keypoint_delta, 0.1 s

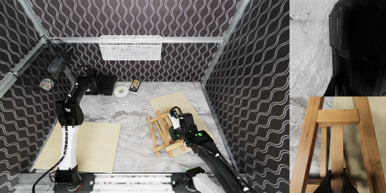R 164 686 305, -20 82 53, 94 1 35, 19. L -386 746 648, -17 91 39, 1 -39 92, 14. Camera 800, 0 78 63, 100 0 0

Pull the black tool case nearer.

R500500500514500505487500495 L499515503502504493501499500
